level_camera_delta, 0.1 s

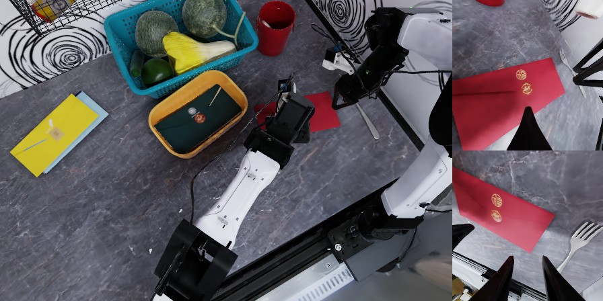R 304 683 344, -24 95 -18, 80 30 51, 43. L 181 698 295, 42 72 56, 90 -41 -15, 0. Camera 743, 0 96 30, 100 0 0

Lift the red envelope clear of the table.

R502513505501515499499 L499514520506498497500
